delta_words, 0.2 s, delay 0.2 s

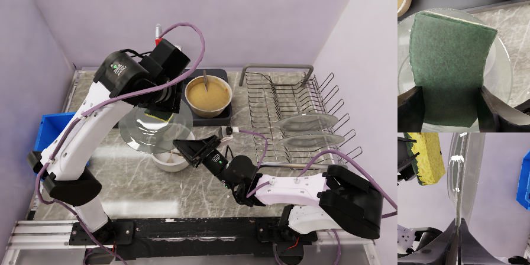R -41 585 322, -70 -20 68, -14 98 14, 4. L -87 511 402, 2 76 65, 99 9 -13, 53. Camera 860, 2 86 52, 100 -2 0

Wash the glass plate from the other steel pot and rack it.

R right 34 down 29 away 17 ccw 3 tipright 12 close 4 L left 58 up 7 near 2 tipaway 0 close 22
